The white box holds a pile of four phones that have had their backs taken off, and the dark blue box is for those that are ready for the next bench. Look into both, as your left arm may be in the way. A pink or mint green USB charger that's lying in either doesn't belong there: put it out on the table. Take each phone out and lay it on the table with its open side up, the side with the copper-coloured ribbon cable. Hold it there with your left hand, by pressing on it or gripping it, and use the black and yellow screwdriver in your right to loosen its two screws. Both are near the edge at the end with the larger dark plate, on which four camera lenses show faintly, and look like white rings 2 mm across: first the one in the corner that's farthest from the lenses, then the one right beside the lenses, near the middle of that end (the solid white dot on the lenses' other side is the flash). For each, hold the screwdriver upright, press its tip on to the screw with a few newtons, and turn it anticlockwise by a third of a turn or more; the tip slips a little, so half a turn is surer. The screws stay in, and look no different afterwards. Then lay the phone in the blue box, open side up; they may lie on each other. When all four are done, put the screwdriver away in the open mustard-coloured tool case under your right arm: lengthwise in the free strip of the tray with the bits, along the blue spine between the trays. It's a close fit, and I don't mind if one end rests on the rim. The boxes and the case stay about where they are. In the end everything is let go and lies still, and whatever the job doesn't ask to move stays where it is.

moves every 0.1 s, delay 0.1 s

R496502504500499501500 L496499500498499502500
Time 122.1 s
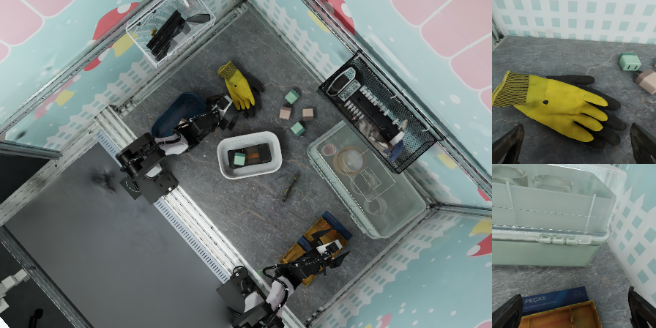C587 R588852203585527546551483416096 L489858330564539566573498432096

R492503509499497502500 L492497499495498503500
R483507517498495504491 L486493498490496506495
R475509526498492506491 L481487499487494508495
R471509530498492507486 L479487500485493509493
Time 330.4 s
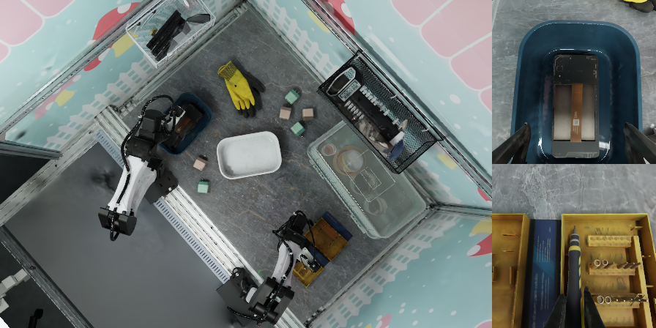C587 R561877183546575453431498428016 L437854309534584542577500437084

R500500500500500499509
hold
hold
hold
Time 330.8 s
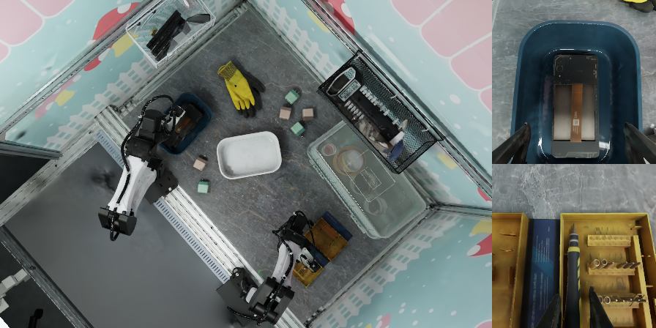C587 R561877183546576453431497428025 L437854309534584542577500437084

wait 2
R501492500
R501486500
R501475500
R502465501
R502457501
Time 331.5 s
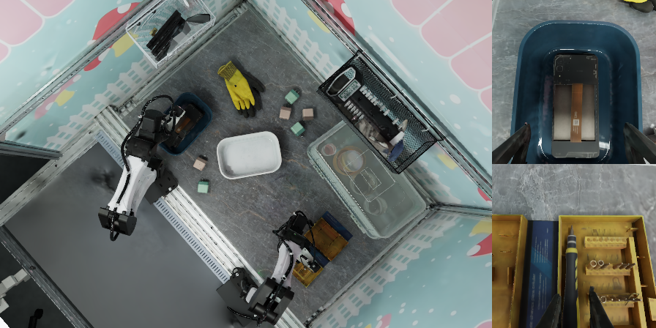C587 R560875182545575452431496428025 L437854309534584542577500437084

R501455499
R499461496
R499466495
R499477495
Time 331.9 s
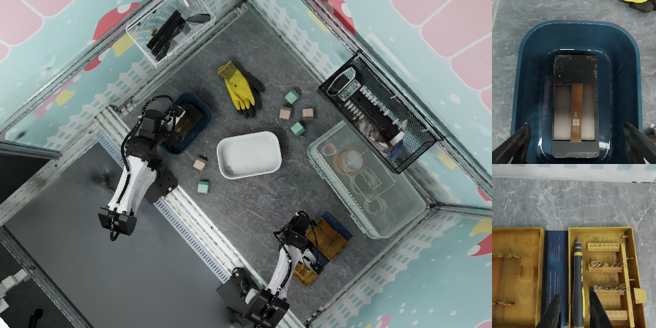C587 R561864184546576454430499428025 L437854309534584542577500437084

R499483496
R500488497
R501489499
R501489500
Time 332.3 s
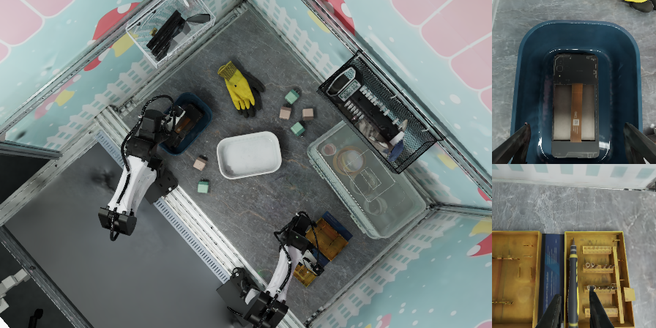C587 R560862183545575452430496428025 L437854309534584541577500437084

R502489500
R502491500
R502494500
R501497500
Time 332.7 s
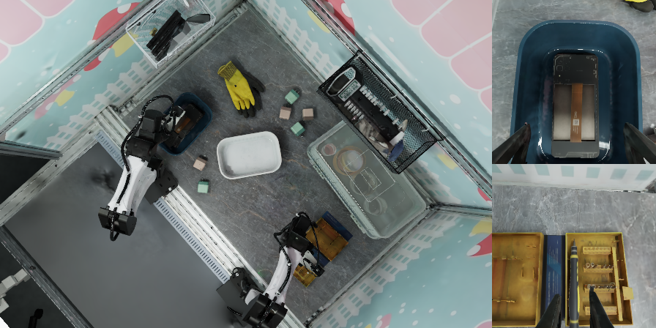C587 R561860183546576453430498428025 L437854309534584541577500437084

hold
hold
hold
hold
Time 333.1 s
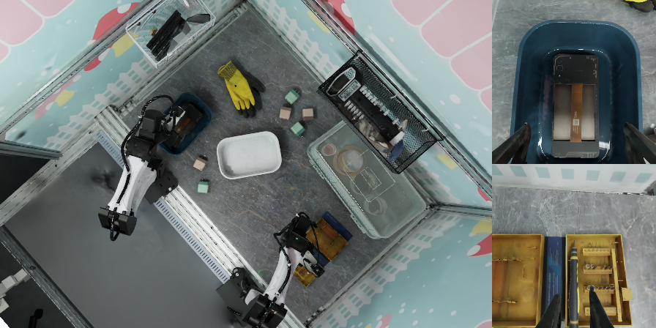C587 R561859183546575453431498428025 L437854309534584541577500437084

hold
hold
hold
hold
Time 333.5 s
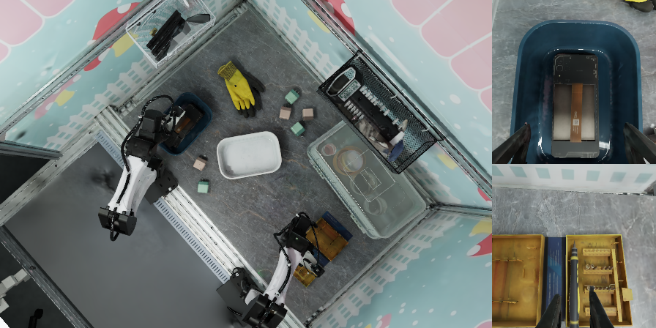C587 R561859183546575453430498428025 L437854309534584541577500437084

hold
hold
hold
hold
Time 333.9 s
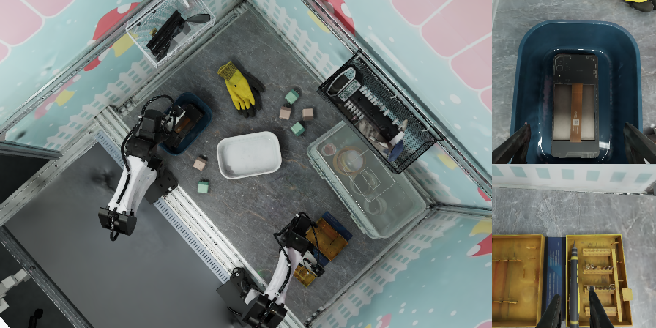C587 R561859183546575453430498428025 L437854309534584541577500437084

hold
hold
hold
hold
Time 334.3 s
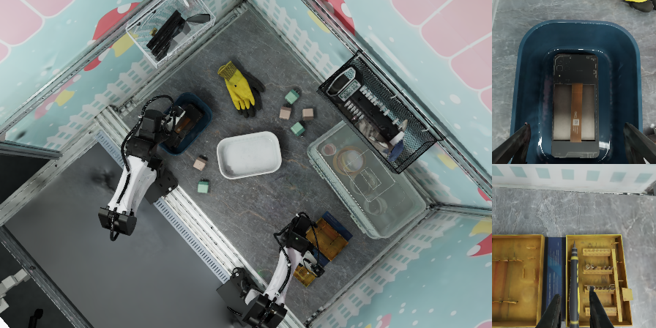C587 R561859183546575453430498428025 L437854309534584541577500437084

done
